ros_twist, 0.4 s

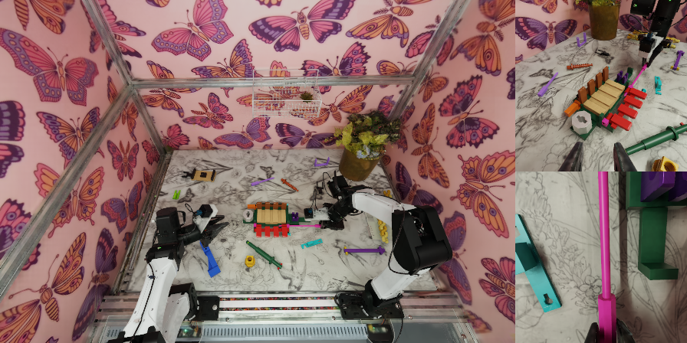R 281 -194 40, 2 27 -96, 100 -2 1, 12. L 233 190 181, 52 -80 -30, -84 -54 -2, 28. Camera -120 61 885, 63 1 -78, -1 -100 -2

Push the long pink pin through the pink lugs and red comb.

right_twist: {linear: {x: 0.000, y: 0.000, z: 0.000}, angular: {x: 0.00, y: 0.00, z: 0.00}}
right_gripper: {position: 0.010}
left_twist: {linear: {x: 0.000, y: -0.001, z: -0.002}, angular: {x: -0.01, y: 0.01, z: 0.00}}
left_gripper: {position: 0.027}
